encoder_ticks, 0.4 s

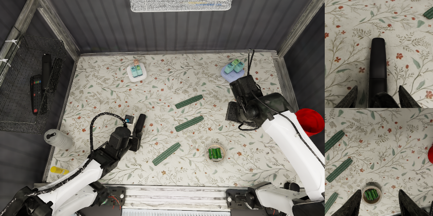R joints 19 79 75 -68 13 33, 283 -242 192, 33 -10 -94, -27 -96 1, 55. L joints -32 64 18 0 -11 -12, 260 182 52, 68 -20 -71, -27 -96 1, 57. Camera -1 -3 868, 42 7 -90, 2 -100 -6
2263,2950,2896,1270,2191,2427,55,1687,2776,2257,2050,1919,1908,57

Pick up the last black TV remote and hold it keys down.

2263,2950,2896,1270,2191,2427,55,1690,2802,2250,2083,1920,1912,58
